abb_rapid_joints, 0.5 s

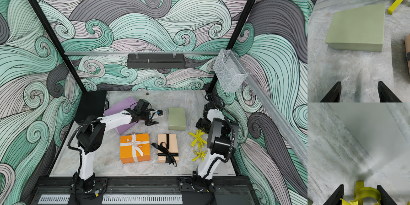R joints -15 107 69 -48 4 23, 325 -412 36, 7 -8 -99, -64 -77 2, 52. L joints -39 118 86 -15 20 44, 383 -83 101, 27 -67 -69, -95 -9 -29, 57. Camera -129 -65 882, 65 0 -76, -1 -100 0
T_ROB_R: MoveAbsJ [-15.1,106.9,68.5,-47.8,4.0,23.3], vmax, fine, tool0;
T_ROB_R: g_MoveTo 52.4;
T_ROB_L: MoveAbsJ [-39.4,118.4,86.0,-14.5,20.1,44.1], vmax, fine, tool0;
T_ROB_L: g_MoveTo 56.8;

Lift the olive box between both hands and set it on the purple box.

T_ROB_R: MoveAbsJ [-15.4,108.3,68.6,-46.2,1.7,18.8], vmax, fine, tool0;
T_ROB_R: g_MoveTo 85.8;
T_ROB_L: MoveAbsJ [-39.1,134.7,102.0,-3.6,28.5,58.9], vmax, fine, tool0;
T_ROB_L: g_MoveTo 55.6;
